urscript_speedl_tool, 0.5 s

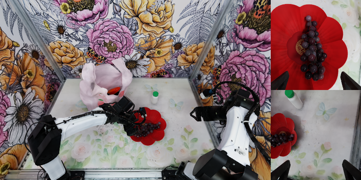R 339 574 324, -24 85 46, 97 18 18, 94. L 12 692 307, 60 80 0, 26 -19 -95, 94. Camera 797, 0 76 64, 100 0 0

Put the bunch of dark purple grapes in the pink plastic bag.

speedl(in_tool([0.000, 0.000, 0.000, 0.00, 0.00, 0.00]), a=5) # right
rq_move(0) # right
speedl(in_tool([0.007, -0.010, 0.156, 0.01, -0.01, 0.00]), a=5) # left
rq_move(0) # left
